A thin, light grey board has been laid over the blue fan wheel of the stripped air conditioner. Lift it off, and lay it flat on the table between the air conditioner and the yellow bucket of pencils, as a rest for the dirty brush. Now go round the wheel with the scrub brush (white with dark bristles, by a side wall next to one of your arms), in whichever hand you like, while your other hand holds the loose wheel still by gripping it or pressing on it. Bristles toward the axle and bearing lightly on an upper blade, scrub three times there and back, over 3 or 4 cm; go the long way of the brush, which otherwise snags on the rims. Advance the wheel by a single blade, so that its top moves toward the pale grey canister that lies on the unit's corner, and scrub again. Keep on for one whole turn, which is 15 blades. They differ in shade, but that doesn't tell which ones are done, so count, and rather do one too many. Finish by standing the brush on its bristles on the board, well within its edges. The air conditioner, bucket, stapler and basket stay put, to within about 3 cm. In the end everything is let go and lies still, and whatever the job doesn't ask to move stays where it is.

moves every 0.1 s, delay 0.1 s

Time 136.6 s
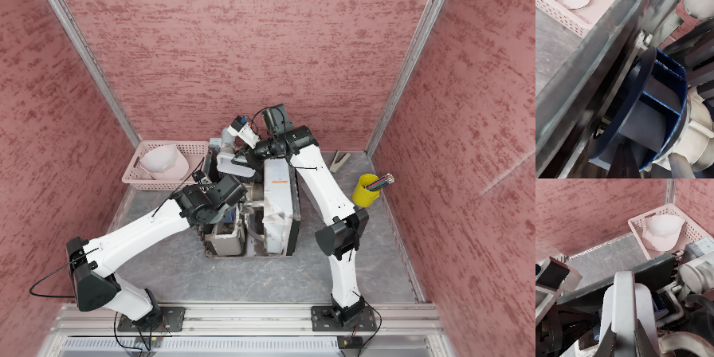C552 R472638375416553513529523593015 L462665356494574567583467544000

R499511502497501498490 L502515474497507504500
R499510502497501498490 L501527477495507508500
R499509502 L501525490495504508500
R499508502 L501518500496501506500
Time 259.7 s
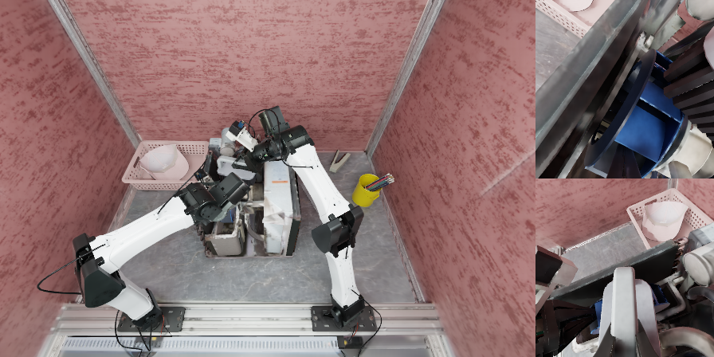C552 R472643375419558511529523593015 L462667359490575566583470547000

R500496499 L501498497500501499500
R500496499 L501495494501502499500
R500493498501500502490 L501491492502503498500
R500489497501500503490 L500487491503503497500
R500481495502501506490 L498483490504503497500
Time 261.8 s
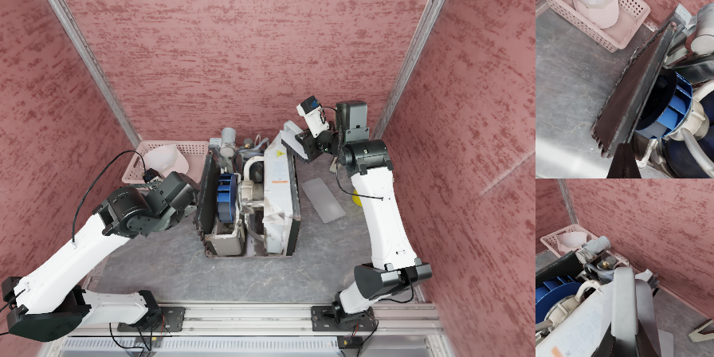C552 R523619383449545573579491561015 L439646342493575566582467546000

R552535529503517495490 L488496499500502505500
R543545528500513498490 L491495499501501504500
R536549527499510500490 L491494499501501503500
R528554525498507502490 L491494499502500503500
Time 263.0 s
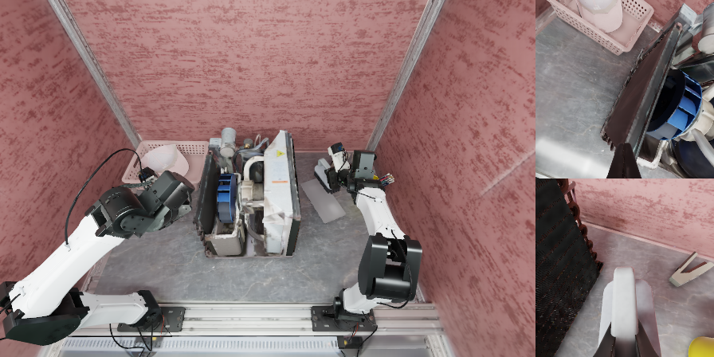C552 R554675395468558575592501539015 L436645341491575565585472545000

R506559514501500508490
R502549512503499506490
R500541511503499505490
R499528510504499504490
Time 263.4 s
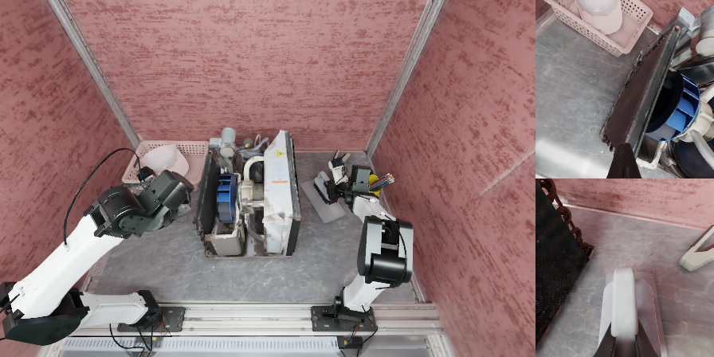C552 R557694397466558574592507538015 L436645341491575566585471545000

R498520508503499503490
R498513506502499503490
R498510504501499503490
R498512502499500503490
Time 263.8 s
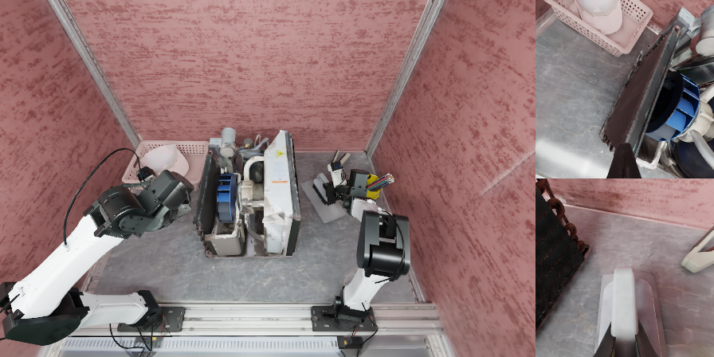C552 R557698399465555576592506538015 L436645341491575566585471545000

R498514501498500503490
R498515500497500503490
R498516499497500503490
R498514498497500503490
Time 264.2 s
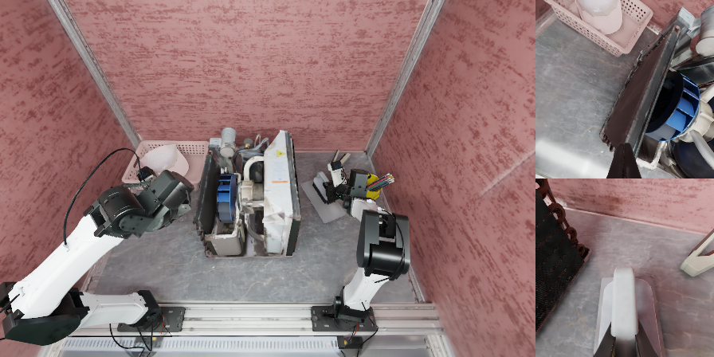C552 R557699399464554576592507539015 L436645341491575566585471545000

R498508499
hold
R500497502
R500498501
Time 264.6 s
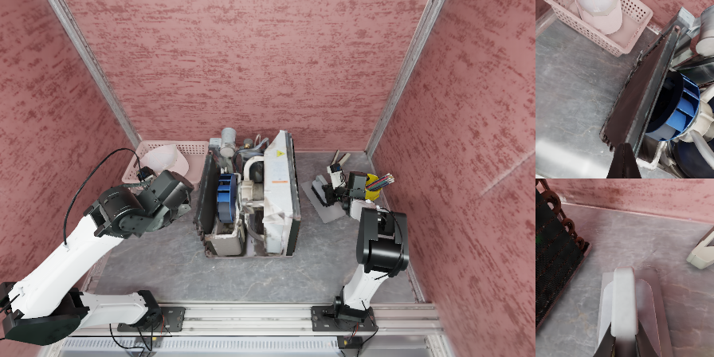C552 R556701399463555575592509538015 L436645341491575566585471545000

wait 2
R500501500
R500502500
R501507500
R501511499499500499490
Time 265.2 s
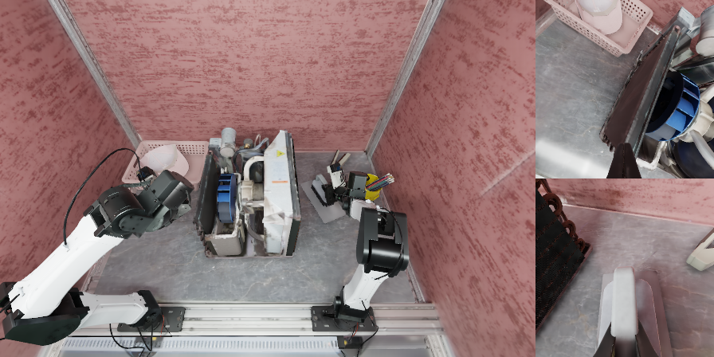C552 R556701399463555575592509538015 L436645341491575566585471545000

R500515498
R500517497
R500514498499501499490
R501512499
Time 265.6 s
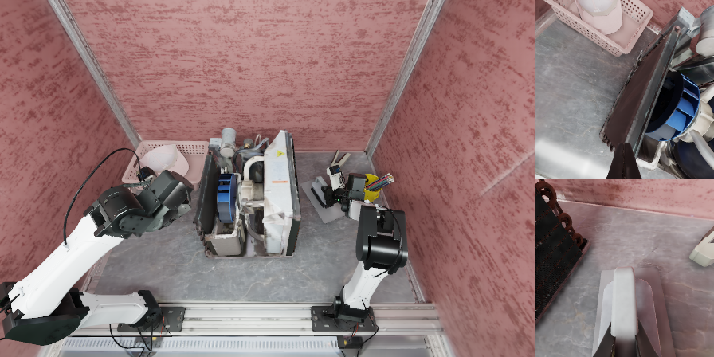C552 R556705399463555575592510538015 L436645341491575566585471545000

R501508499
R501506500
R501505499
R501504499
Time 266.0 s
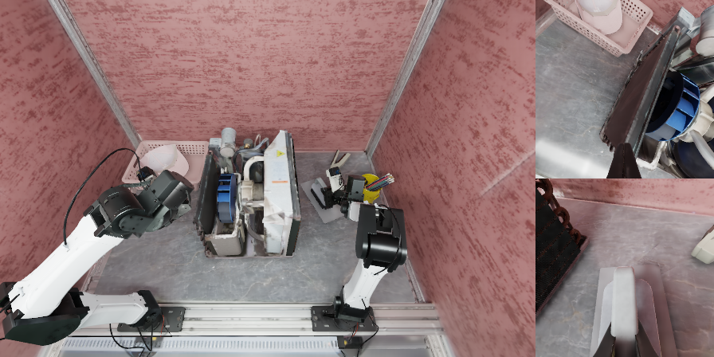C552 R556706399463555575592509539015 L436645341491575566585471545000

R500504499
R500505498
R501505498
R501504499
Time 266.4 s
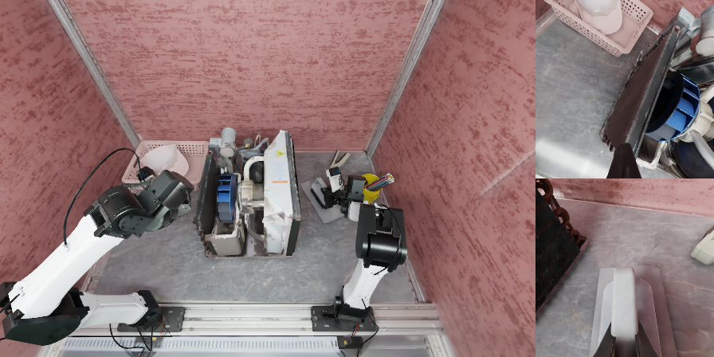C552 R556707399463555575592509538015 L436645341491575566585471545000

R500503500
hold
hold
R501501500499500500540
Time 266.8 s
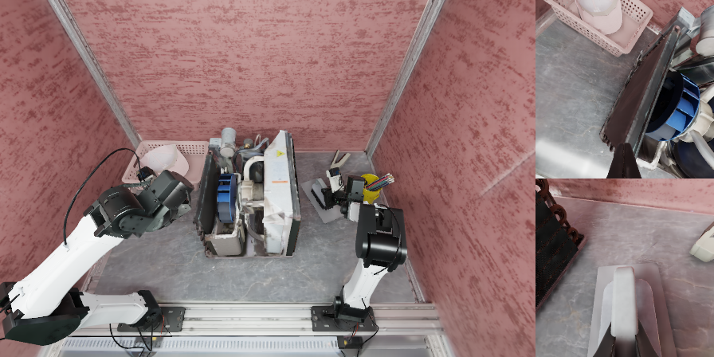C552 R557707399464555575592509538015 L436645341491575566585471545000

R501501499499500500540
R500501499499500500530
hold
hold
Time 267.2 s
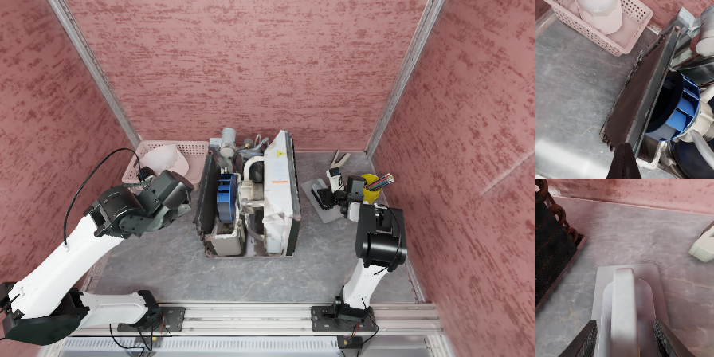C552 R557707399464556575592508537054 L436645341491575566585471545000

hold
hold
R500498498
R501495498
R502486496
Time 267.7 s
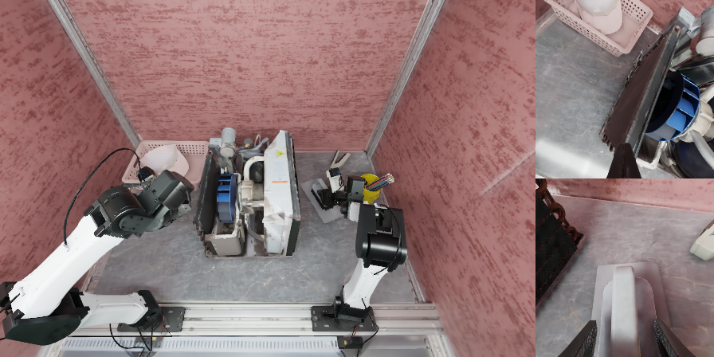C552 R557708398464557574592509537054 L436645341491575566585471545000

R503477494
R504463492
R506453491503499499500
R508445488499499498500
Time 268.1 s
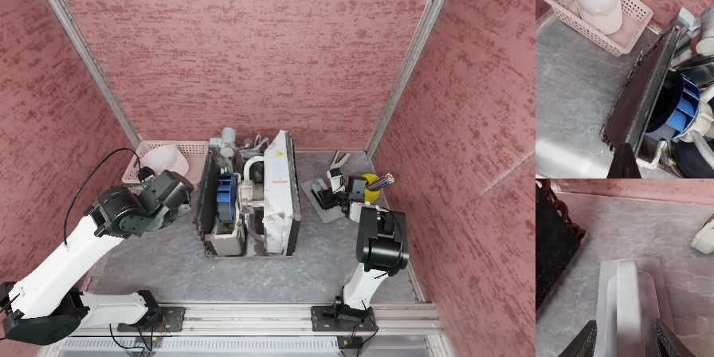C552 R558703395465558573593510536054 L436645341491575566585471545000

R508443484495497496500
R507446480489497495500
R506452475485496495500
R504468474484497495500
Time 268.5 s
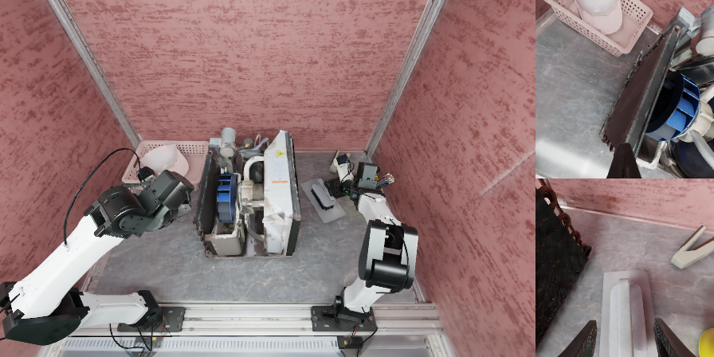C552 R560686395467561572593508536054 L436645341491575566585471545000

R503482473485498496500
R502495476488498497500
R501498482492499498500
R502495489497499498500
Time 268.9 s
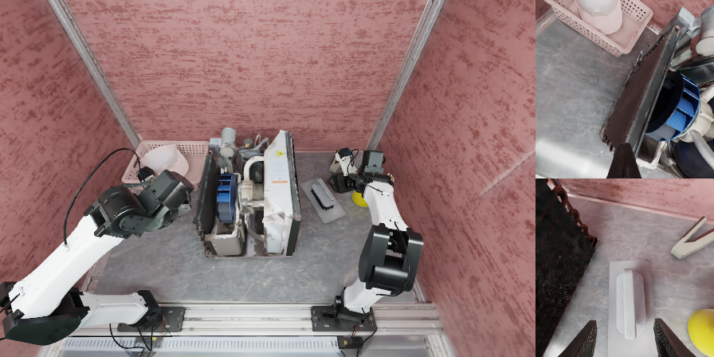C552 R561681389467572562592510537054 L436645341491575566585471545000

R502492494
R502490497
R502489499503499499500
R502488499503499499500
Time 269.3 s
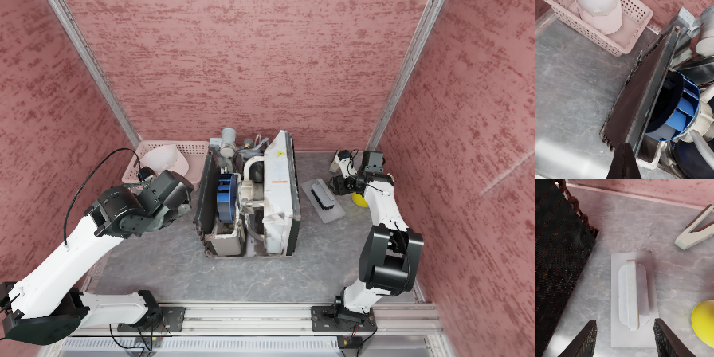C552 R561681388468573560592511537054 L436645341491575566585471545000

R502490500503499499500
R500493500
R499498500
hold
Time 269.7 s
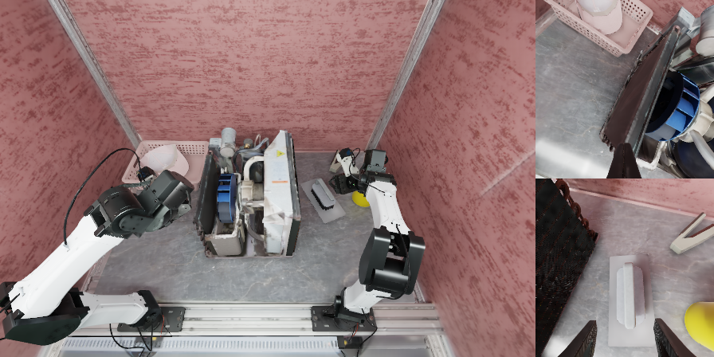C552 R562678388469572562592508538054 L436645341491575566585471545000

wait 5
L500500500500500500540
L500500500500500500540
L500500500500500500540
L500500500500500500521
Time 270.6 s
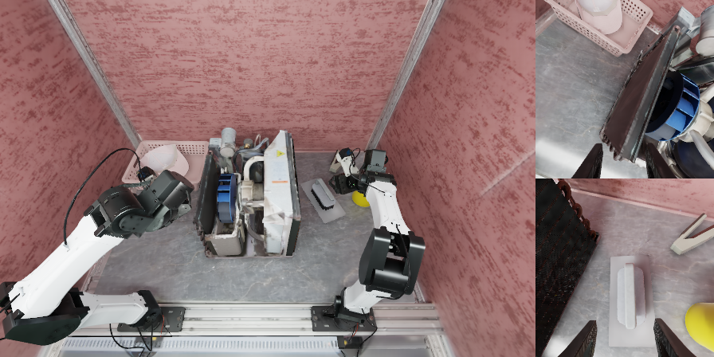C552 R562678388468572562592508538054 L436645341491575566585471545042

L500500500500500500514
hold
hold
hold
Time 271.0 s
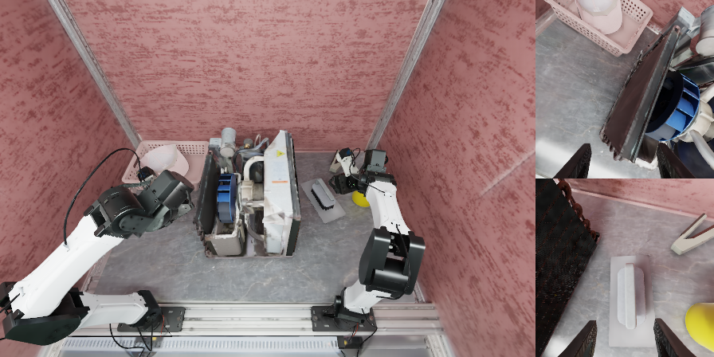C552 R561678388468572562592508538054 L436645341491575566585471545059

hold
hold
hold
hold
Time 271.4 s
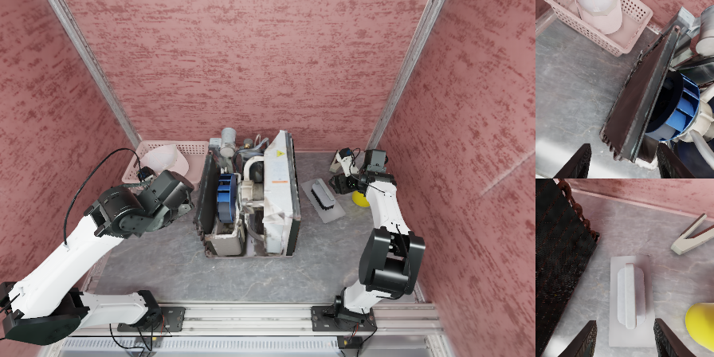C552 R561678388468572562592508538054 L436645341491575566585471545059

hold
hold
hold
hold
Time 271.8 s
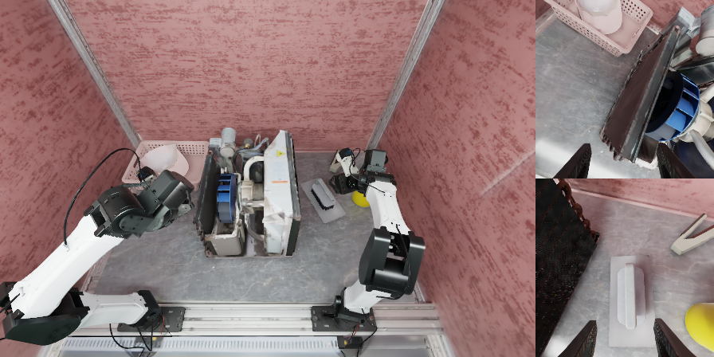C552 R561678388468572562592508538054 L436645341491575566585471545059

hold
hold
hold
hold
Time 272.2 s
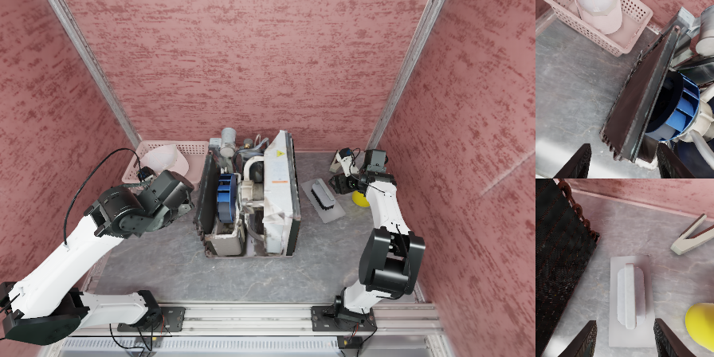C552 R562678388468572562592508538054 L436645341491575566585471545059

done
